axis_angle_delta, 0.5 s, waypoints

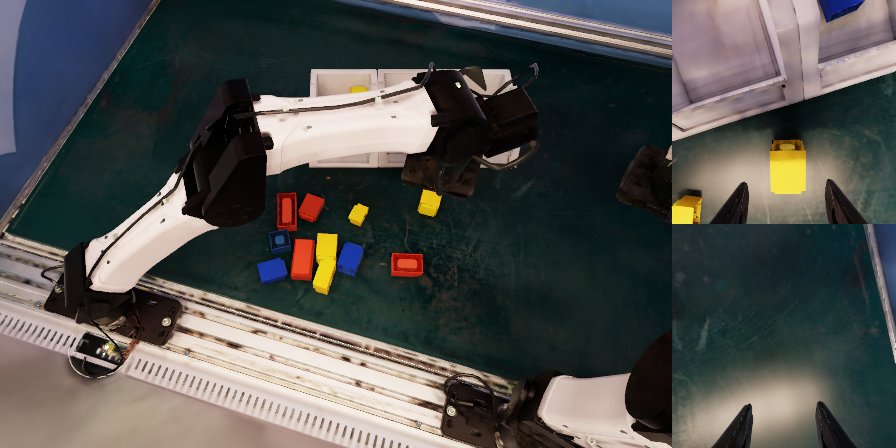R 321 -392 152, 33 -9 -94, -27 -96 0, 42. L 325 -119 77, 33 -1 -94, -1 -100 1, 52. Camera -87 -78 699, 42 13 -90, 28 -96 -1

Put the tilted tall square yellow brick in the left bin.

right position: -0.3 0.1 -0.2; rotation: 0.56 0.79 0.24 0.9; gripper: 4.1
left position: -0.1 0.1 -0.5; rotation: 0.97 -0.13 0.22 1.4; gripper: 5.2
